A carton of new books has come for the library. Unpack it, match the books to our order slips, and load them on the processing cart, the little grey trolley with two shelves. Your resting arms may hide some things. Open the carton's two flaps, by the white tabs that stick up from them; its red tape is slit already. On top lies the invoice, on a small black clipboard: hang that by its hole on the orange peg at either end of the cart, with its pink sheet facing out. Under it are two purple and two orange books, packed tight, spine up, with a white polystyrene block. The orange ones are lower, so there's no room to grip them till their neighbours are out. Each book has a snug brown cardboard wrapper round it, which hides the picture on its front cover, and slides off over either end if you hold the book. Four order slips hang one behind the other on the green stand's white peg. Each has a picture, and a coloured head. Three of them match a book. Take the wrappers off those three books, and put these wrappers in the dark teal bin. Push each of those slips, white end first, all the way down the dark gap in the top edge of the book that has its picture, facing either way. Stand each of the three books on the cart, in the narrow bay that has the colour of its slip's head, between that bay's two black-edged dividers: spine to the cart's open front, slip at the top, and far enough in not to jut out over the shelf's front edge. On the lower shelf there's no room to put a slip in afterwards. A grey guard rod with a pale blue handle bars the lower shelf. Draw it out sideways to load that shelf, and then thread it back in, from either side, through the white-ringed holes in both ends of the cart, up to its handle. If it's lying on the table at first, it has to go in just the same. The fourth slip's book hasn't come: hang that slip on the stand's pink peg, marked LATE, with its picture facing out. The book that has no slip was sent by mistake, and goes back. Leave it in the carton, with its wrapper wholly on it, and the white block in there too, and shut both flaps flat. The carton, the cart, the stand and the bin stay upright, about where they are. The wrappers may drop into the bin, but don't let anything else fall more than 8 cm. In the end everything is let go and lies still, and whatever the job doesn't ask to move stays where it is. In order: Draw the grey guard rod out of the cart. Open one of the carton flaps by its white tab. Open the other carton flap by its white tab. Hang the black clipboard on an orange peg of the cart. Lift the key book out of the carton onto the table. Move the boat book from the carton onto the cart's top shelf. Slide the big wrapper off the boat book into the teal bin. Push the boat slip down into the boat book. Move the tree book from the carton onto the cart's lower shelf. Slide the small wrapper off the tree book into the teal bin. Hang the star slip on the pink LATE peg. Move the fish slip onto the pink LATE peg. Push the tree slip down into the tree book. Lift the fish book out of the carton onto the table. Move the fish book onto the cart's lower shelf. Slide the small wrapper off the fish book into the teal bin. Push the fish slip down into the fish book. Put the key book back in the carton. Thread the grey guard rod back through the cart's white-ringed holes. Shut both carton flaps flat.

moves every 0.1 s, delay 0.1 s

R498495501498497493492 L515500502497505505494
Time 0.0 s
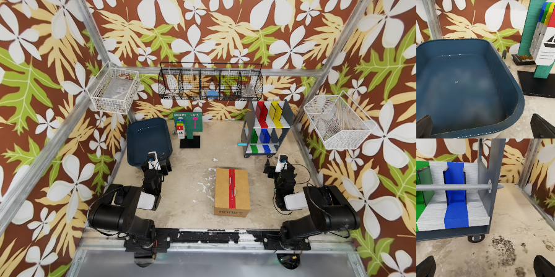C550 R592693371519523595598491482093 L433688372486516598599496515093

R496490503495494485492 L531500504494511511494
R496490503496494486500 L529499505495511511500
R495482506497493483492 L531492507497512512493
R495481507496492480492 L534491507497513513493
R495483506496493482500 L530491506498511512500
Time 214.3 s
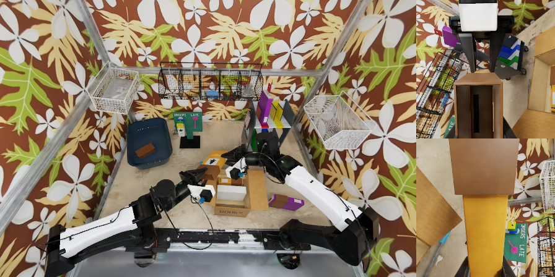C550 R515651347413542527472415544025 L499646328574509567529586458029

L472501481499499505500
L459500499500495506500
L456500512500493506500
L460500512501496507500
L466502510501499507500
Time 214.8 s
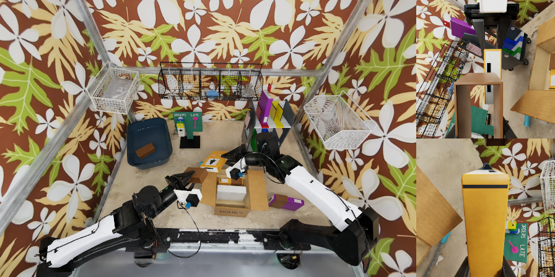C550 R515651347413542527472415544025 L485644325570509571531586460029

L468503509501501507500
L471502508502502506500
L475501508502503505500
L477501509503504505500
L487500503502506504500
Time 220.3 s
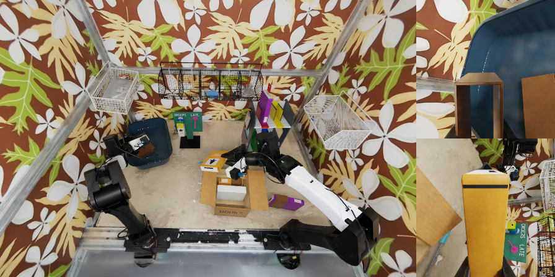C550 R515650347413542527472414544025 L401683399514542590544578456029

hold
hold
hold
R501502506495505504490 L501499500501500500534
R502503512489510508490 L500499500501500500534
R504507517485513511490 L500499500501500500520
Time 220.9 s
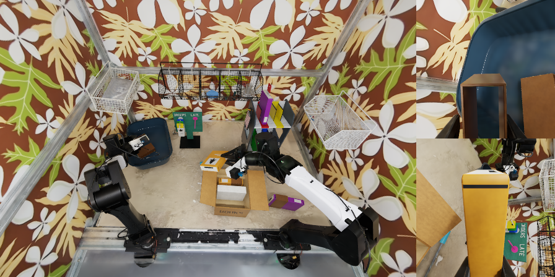C550 R515650347413542527473415544025 L401683399515543589544578456041

R505509519483515512490
R505509519482515512490
R504509519482515513490
R505508519482514514490 L510497500496496494500
R505509519482514515490 L520496500492492487500
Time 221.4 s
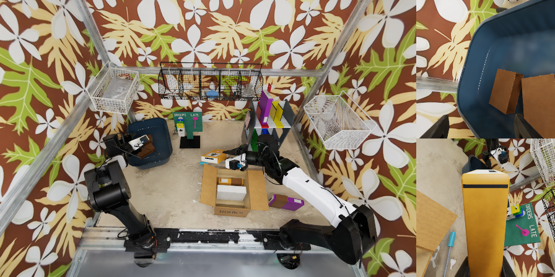C550 R517654354413536535495425566025 L401683399514542589545578456061

R505508520483514515490 L532491499489489482500
R504507519483514516490 L541482500488487480500
R505506519484513516490 L541476499488485479500
R506506520484513516490 L539476498487482479500
R504502515489510512490 L525486495489485484500
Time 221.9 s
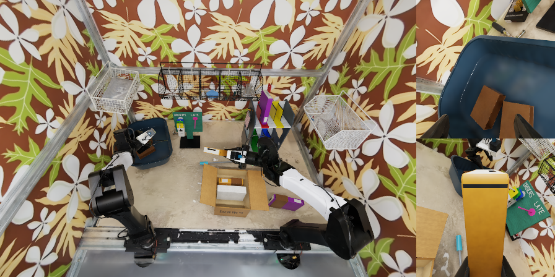C550 R518658359414531541517441579025 L413680400514549586562564454061

R504502515489509513490 L525489494488485484500
R504504515488510513490 L527489494488485484500
R504505513491508511490 L521488495491487488500
R505508513489508511490 L528482496492487487495
R506508514488509512490 L529481495491484486495
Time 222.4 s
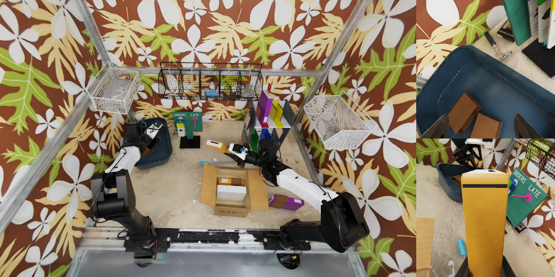C550 R520661365415525547535460585025 L427674401512558581580542458061

R505506512491507509490 L534479496490481484495
R504503508495505506490 L538479496490479484500
R502500504499503503490 L537482496489477484500
R502499502501502502490 L534486497489476484500
R502500502 L519497497490481489500
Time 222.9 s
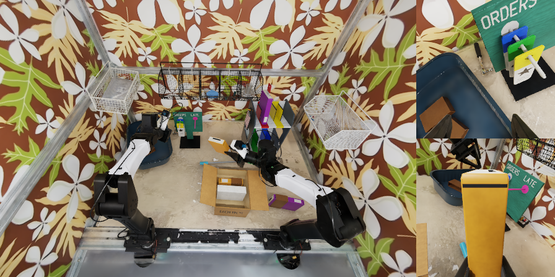C550 R521663368416523549543472586025 L443664402510562578593522471056

R502501502 L516506498490482491500
R502501502 L515511499490483492500
R502501501 L517506502492484493500
L515502501494489495500
L510502501495490496500
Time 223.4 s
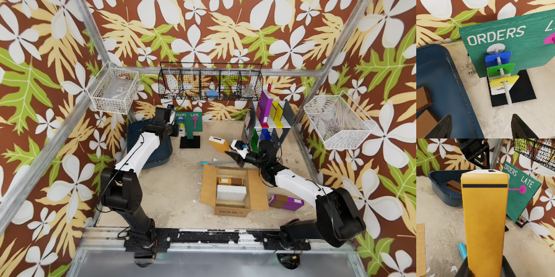C550 R521663368417522551544472585025 L452663403505567574599508487056

L507504501496491497500
L508505502496491498500
L509506502496493499500
L510504502497494500500
L507503501497494500500
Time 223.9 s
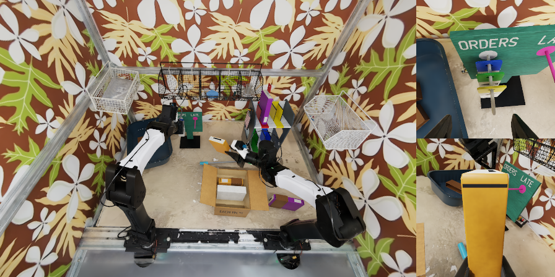C550 R521663368417522551545472585025 L457662405502569573600500497056

L506503501498494500500
L507503501498495500500
L505504501498496501500
L502504500497498502500
L500504499498498502500
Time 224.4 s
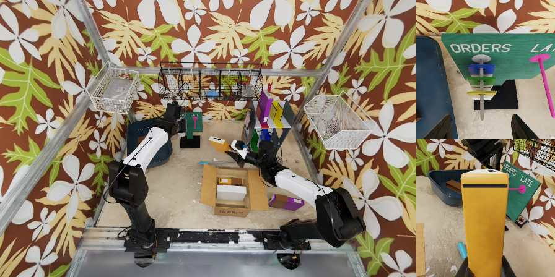C550 R521663368417522551545472585025 L460662406501569573600497502056

L499504498498499503500
L499504498498499503500
L499504498498499503500
L500503498498500502500
L501503499
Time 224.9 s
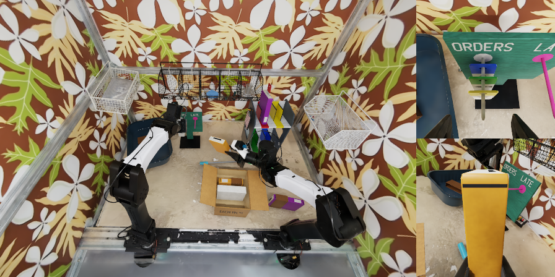C550 R521663368417522551545472585025 L460662406499570572600498503056

hold
hold
hold
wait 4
L501506508
L501511513
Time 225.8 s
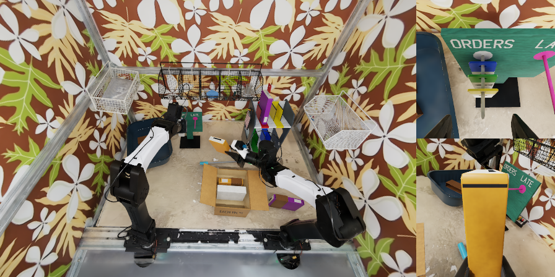C550 R521663368417522551545472585025 L460663406499571571600499503056

L501512515
L500511515
L500505514
L501502514504501500500
L500499511504501500500
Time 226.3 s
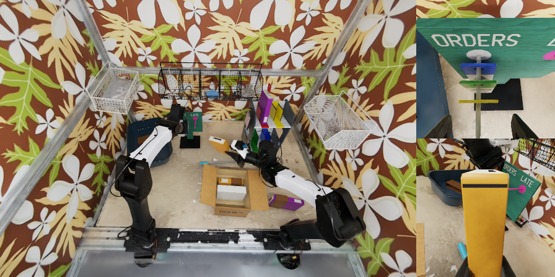C550 R521663368417522551545472585025 L461669409498573569600500503056

L499500511503501500500
L499500510
L498502511
L498503511
L497503510
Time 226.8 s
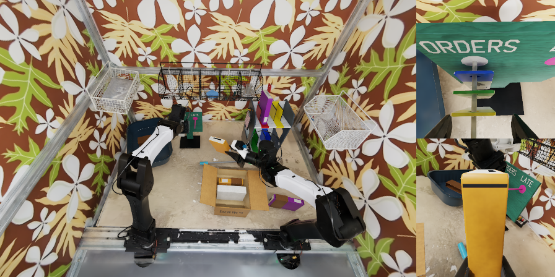C550 R521663368417522551545472585025 L461671412498572569600500502056

L497500509
L496497507
L496496506
L496496506
L496496506
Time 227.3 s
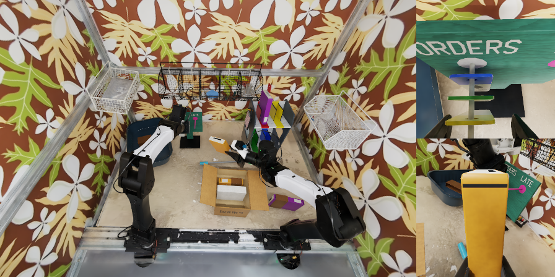C550 R521663368417522551545472585025 L462672413498572569600501502056

L496496505
L497497505
L499499503
hold
hold
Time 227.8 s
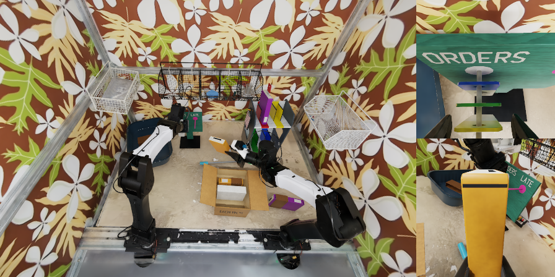C550 R521663368417522551545472585025 L460671414498570571600500503056

hold
hold
hold
L500501499499499500495
L500501499499499500495
L500501499499499500492
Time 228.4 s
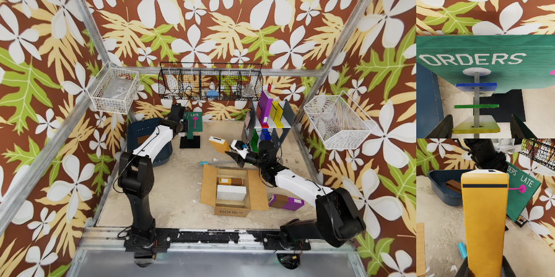C550 R521663368417522551545472585025 L461671414499570571600500502053

L500500498499499500492
L500500498500499500492
L500500498500500500492
L500501498499500500492
L500501498499500500492
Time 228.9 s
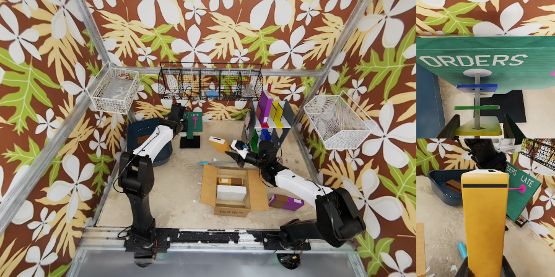C550 R521663368417522551545472585025 L460671415498570571600500503039

L501501498499500499492
L502501498499500499492
L501501498499501499495
L501501498499501500495
L501499496499501500506
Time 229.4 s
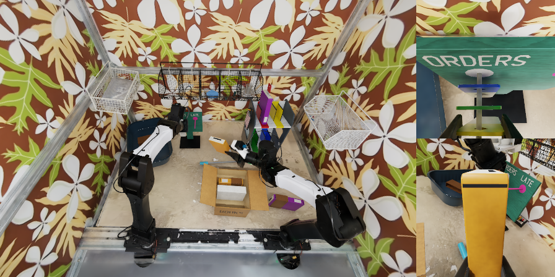C550 R521663368417522551545472585025 L460671415498570571600500503036

L501497493
L500497486
L500497480
L499497474
L500496472
L499497468
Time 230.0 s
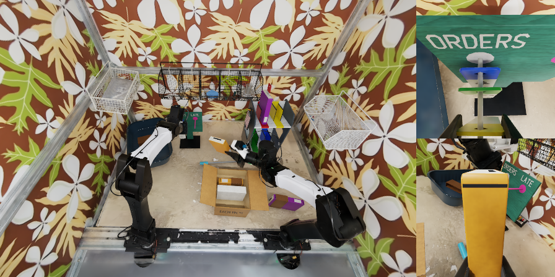C550 R521663368417522551545472585025 L460672411498571570600500503036

L499497465
L513496474502498500500
L527491488504497500500
L537489499505497500500
L535489502504497500500
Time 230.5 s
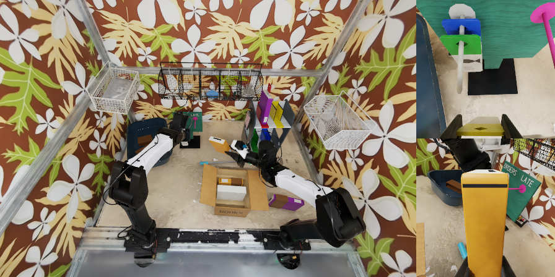C550 R521663368417522551545472585025 L467673399500573568600499500036

L522492506504496501500
L514497507502495502500
L511499507502495502500
L511498508502496502500
L511497507502497501500
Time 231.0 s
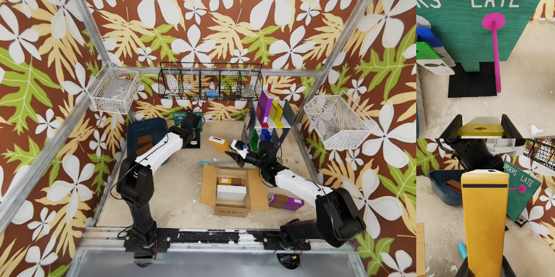C550 R521663368417522551545472585025 L478671400501572570600498501036

L507497506502497501500
L502497508502497502500
L499497510502497502500
L498498512502497502500
L498498512502498502500
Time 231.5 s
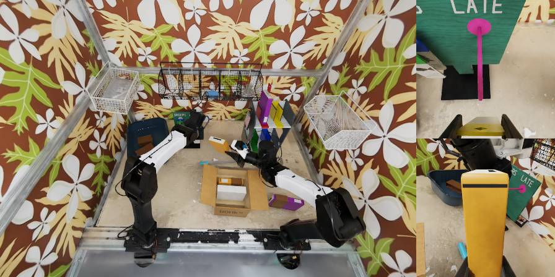C550 R521663368417522551545472585025 L481671402501572570600498501036

L497498512502498502500
L497498509502498502500
L498498506502498502500
L497498505502498502500
L496498505502498502500
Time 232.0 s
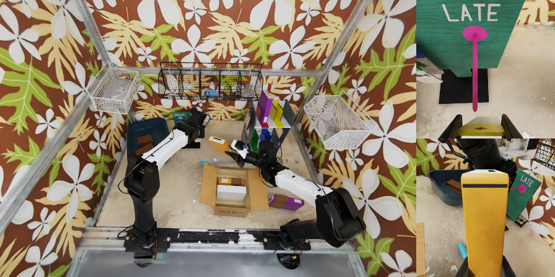C550 R521663368417522551545472585025 L482670404501572570600498501036

L496498505502498502500
L497498505502498502500
L497498504502498501500
L497499503
L498499502
L499499502
L500499502
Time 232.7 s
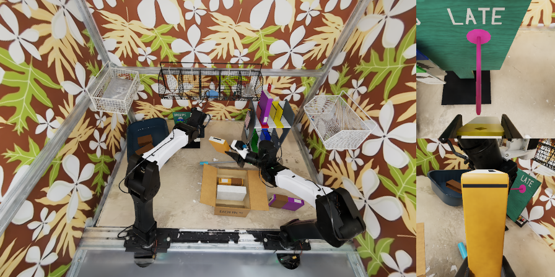C550 R521663368417522551545472585025 L482670405499571570600499503036

hold
hold
hold
hold
hold
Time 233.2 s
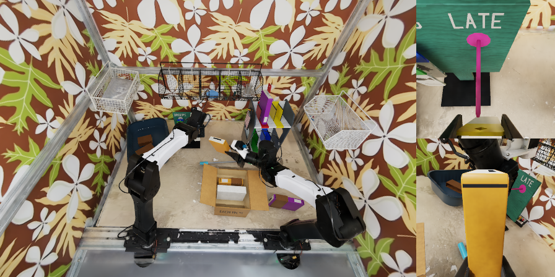C550 R521663368417522551545472585025 L482670405499570571600499503036

hold
L498502501499500501500
L497503502499499502500
L497503504499498503500
L497501505499498503500
L497498504
L497497500
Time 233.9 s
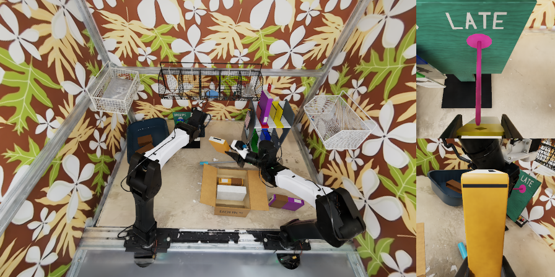C550 R521663368417522551545472585025 L482671407497570571600500504036

L497498498
L497499498
L497499498
L498499499
L498499499
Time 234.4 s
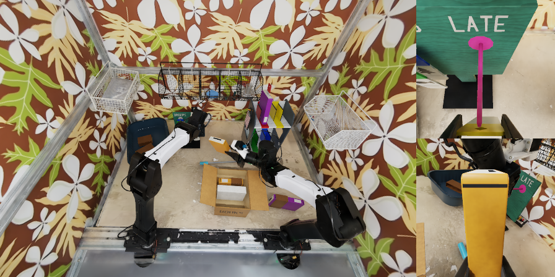C550 R521663368417522551545472585025 L481671407496571571600501504036

hold
hold
hold
hold
L501500503
